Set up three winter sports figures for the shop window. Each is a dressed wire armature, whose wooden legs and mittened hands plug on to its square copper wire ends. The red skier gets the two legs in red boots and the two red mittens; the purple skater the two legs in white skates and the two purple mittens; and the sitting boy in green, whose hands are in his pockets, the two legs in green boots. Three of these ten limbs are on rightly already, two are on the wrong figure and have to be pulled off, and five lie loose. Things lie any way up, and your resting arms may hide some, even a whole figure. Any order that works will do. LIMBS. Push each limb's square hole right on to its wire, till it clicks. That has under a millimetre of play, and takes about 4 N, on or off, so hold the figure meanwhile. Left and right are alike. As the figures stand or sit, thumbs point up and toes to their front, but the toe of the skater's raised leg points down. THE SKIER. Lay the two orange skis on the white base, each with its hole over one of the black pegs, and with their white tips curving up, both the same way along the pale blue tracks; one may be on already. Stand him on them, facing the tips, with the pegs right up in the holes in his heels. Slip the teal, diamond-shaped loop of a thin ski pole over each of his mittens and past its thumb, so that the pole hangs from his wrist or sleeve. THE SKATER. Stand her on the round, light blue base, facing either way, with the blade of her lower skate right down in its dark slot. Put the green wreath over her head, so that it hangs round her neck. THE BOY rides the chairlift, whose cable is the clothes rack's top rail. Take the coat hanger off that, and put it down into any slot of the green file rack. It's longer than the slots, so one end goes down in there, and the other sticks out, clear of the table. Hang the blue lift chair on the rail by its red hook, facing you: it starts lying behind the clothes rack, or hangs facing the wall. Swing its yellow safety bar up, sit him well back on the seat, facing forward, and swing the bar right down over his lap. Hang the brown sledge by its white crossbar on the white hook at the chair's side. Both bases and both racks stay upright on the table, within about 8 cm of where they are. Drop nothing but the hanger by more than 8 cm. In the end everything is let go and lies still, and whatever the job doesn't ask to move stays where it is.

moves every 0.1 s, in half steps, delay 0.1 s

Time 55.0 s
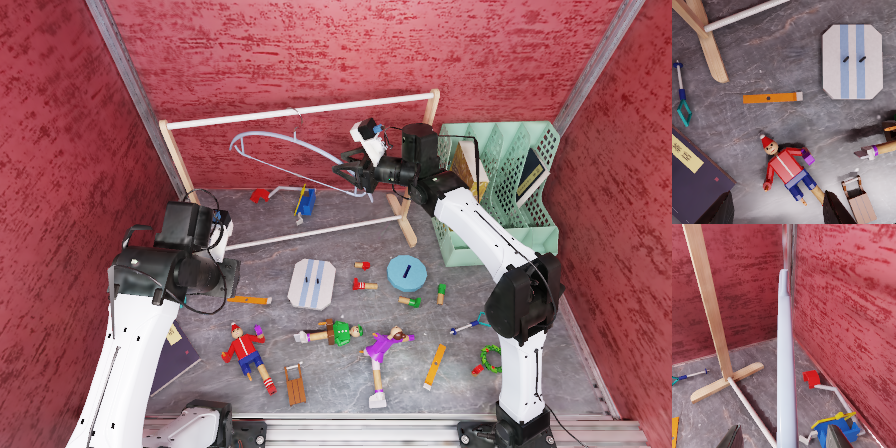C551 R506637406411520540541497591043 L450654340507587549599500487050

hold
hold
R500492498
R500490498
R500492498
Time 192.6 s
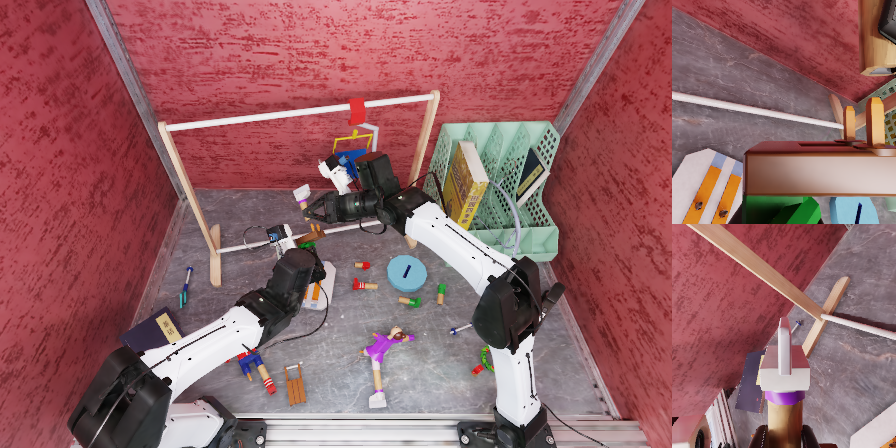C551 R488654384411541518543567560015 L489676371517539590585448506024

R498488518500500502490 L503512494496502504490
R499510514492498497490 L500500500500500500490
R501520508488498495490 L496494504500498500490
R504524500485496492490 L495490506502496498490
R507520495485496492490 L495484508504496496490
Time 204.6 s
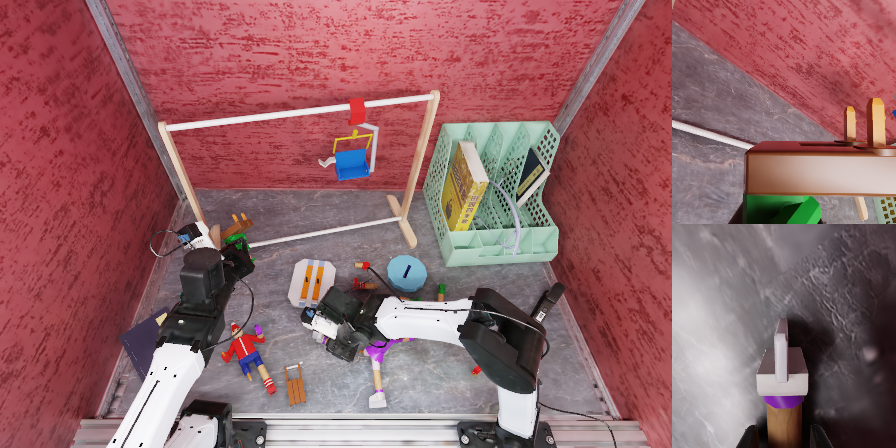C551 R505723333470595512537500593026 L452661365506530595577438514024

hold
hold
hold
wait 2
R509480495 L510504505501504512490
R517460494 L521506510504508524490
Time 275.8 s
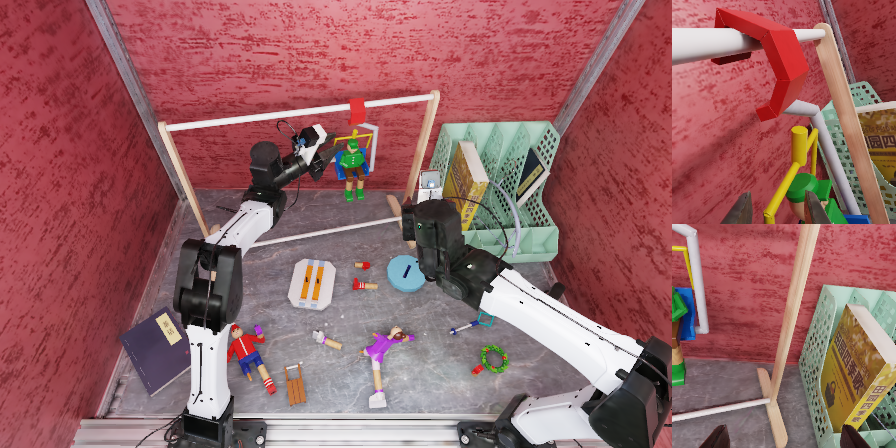C551 R552639380510523597598483494058 L506632422582480553557537427030

L508520503496494504493
L504524496507492511500
L503528492518490518500
L501532490526488523500
L500524484534486526500
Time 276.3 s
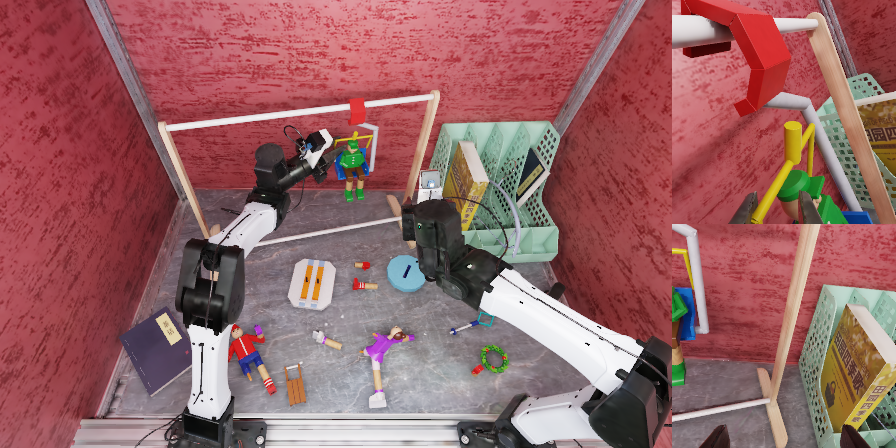C551 R552639380510523597598483494058 L508635421582481554556544430024

L500514482538486526500
L498508478542488526500
L498500476544488527500
L496496476544488527500
L496494476544488527500
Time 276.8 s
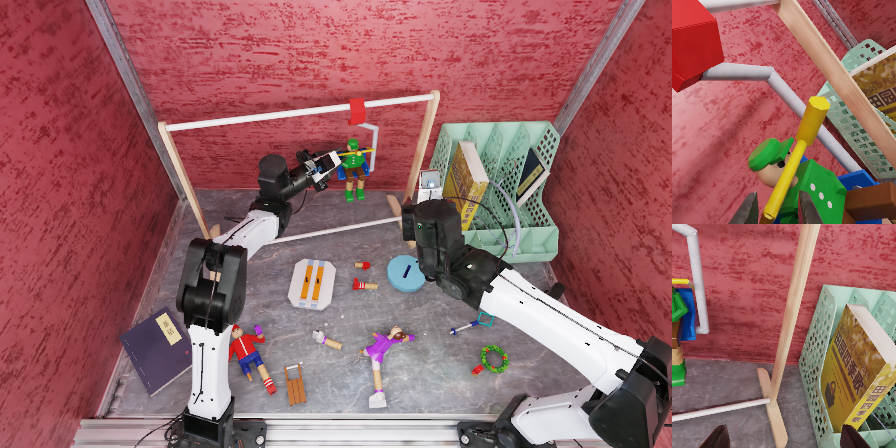C551 R552639380510523597598483494058 L509642420582483555550567445024

L494492477544488527500
L494492477545488527500
L494492479545488527500
L494492479545488527493
L494492481544488527493
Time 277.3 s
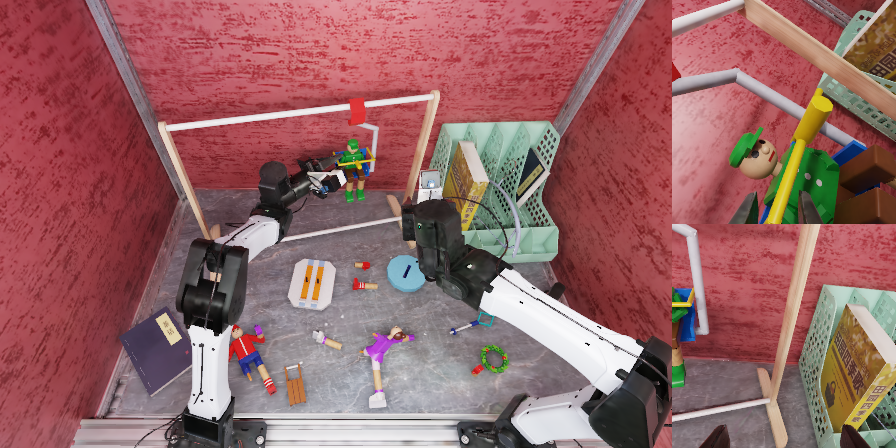C551 R552639380510523597598483494058 L509645419582484555539586467022

L494494481543488529500
L494496483543488529500
L493498485544488527500
L493498485542488526500
L493500487540488526494
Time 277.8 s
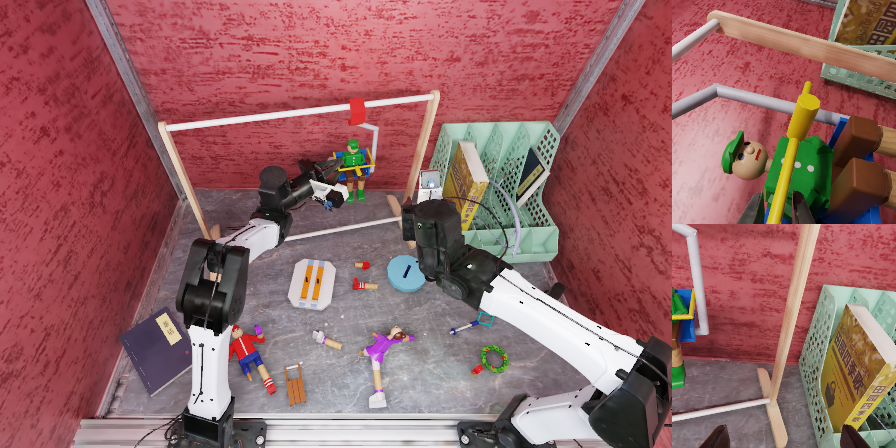C551 R552639380510523597598483494058 L509647418582484555524597492017

L493502489538488526494
L493504491536488524500
L493508493536488524500
L492510495532490521500
L492514497530490521500
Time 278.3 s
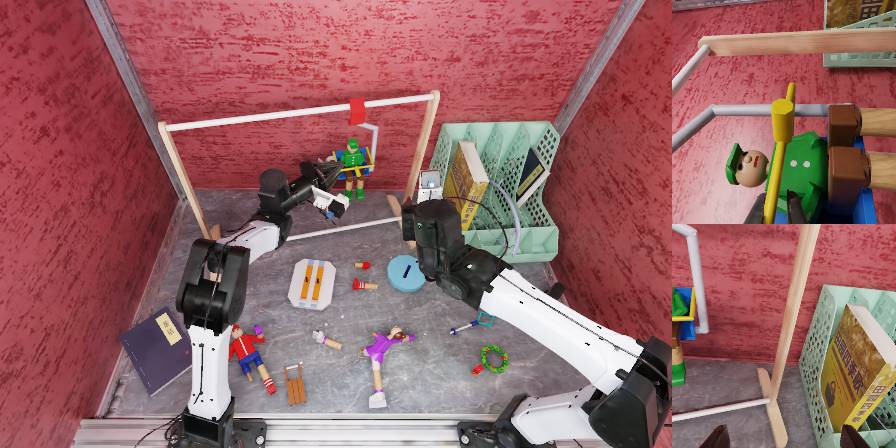C551 R552639380510523597598483494058 L509648417582483554509598517012

L492520499528490521500
L494526501526490521500
L496524500513494513500
L496520500499496506500
L487520491492498499500
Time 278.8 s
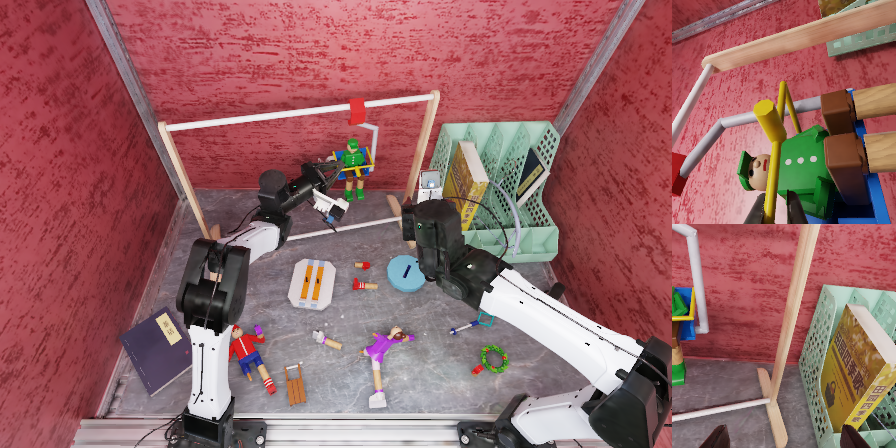C551 R552639380510523597598483494058 L508647417582482554498594535012

L478522484488500497500
L478520482488500497500
L472506481490500497500
L470490481494498495500
L468492479492498495500
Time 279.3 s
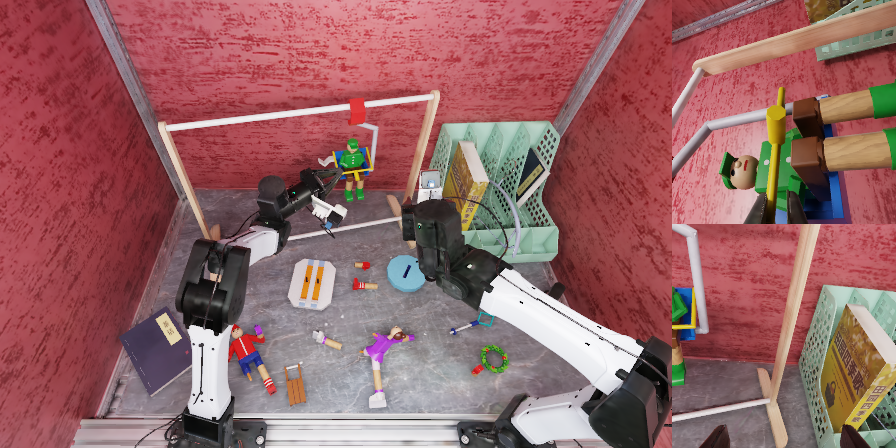C551 R552639380510523597598483494058 L507652415582483554497594533012

L468490479494498495500
L470490479494500497500
L470490479494500497500
L472490479494500497500
L478486482496500496500
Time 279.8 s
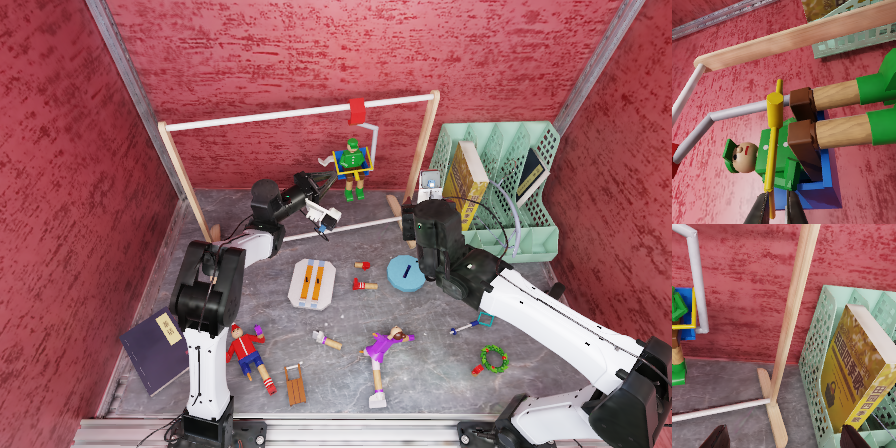C551 R552639380510522597598483494058 L504653413582484555497595532012

L484482484
L488480485
L487482487496498496500
L487484487494498495500
L487484491
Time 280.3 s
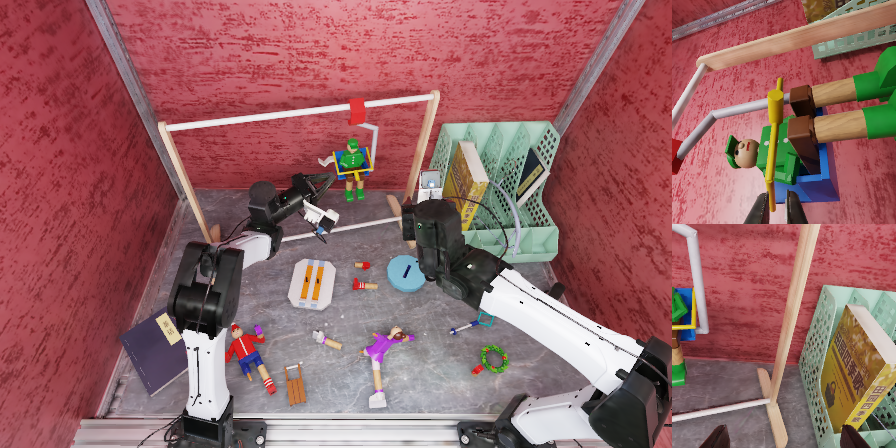C551 R552639380510522597598483494058 L503653412582484555498595532012

L490488495
L494498501
L500508502
L500510502
L500508504
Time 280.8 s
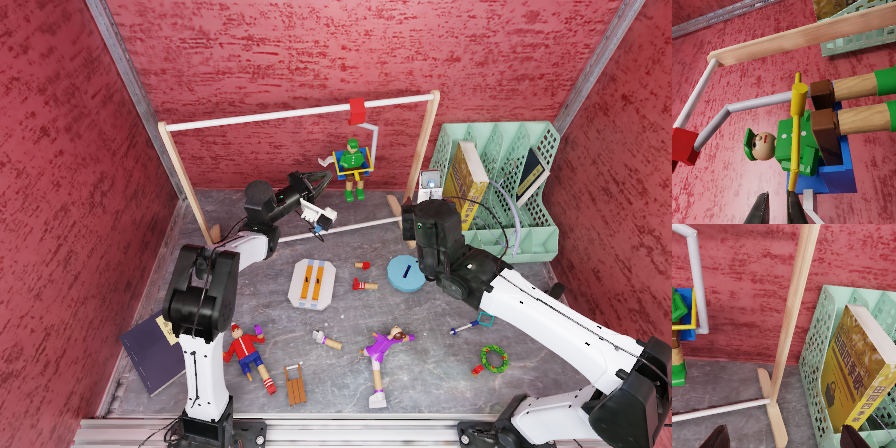C551 R552639380510522597598483494058 L501650411582483555499595531012

L500506504
L500504504
L500504502
L502502502
hold
L492510503486498497500
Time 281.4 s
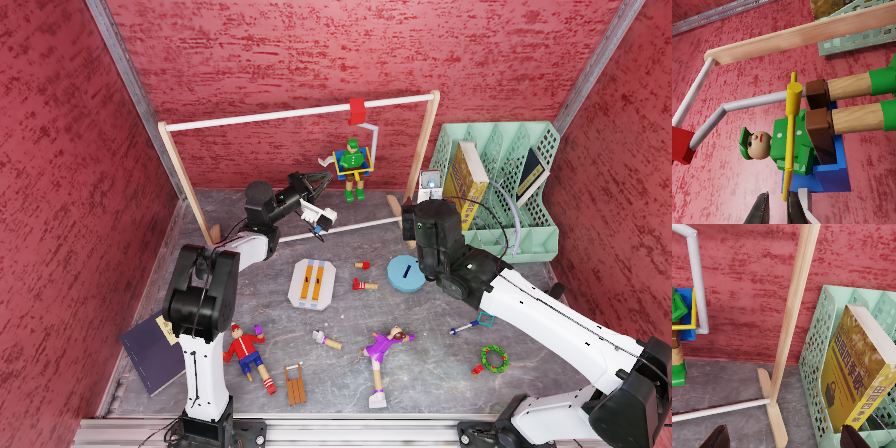C551 R552639380510522597598483494058 L501651411581483556499595530012

L483516504473496493500
L471522505459492488500
L463522504451490485500
L464520502450488483500
L466522500448488481500
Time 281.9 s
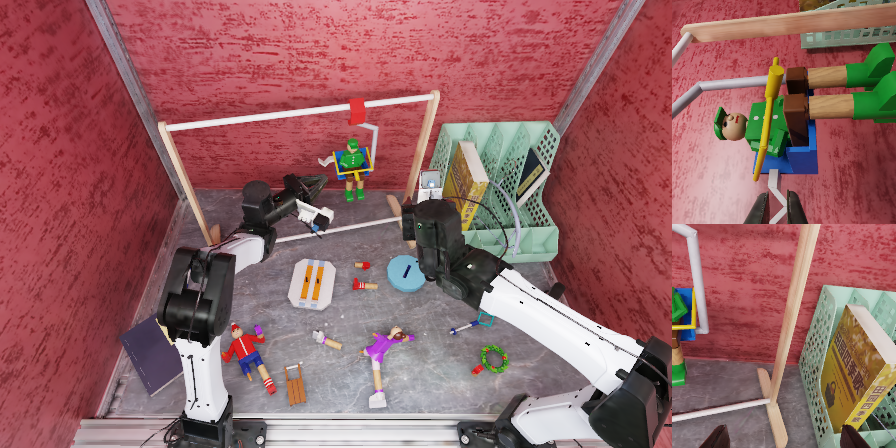C551 R552639380510522597598483494058 L497655412578491562503599511012

L470528497446488480505
L473532493444486480505
L475534489444486478506
L477532488444486478500
L479534486446486476505
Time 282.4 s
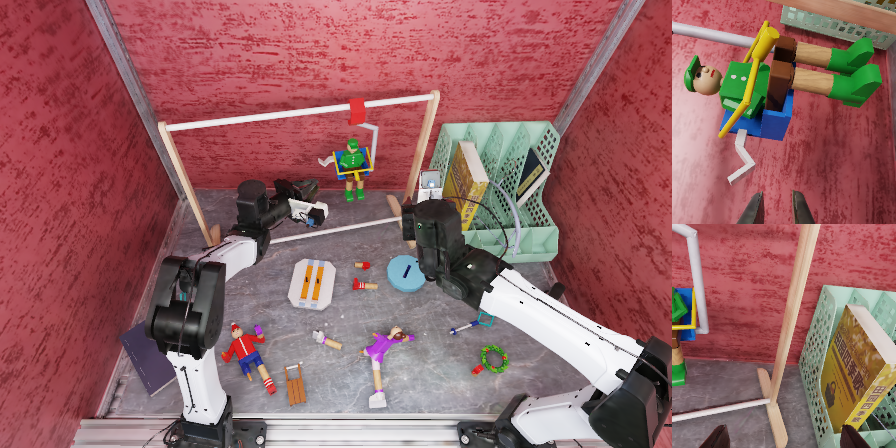C551 R552639380510522597598483494058 L492659411572504569514597480018

L482536484446486476500
L484536478446484476505
L489534475446484476500
L493532471446484476500
L497532468446486476500
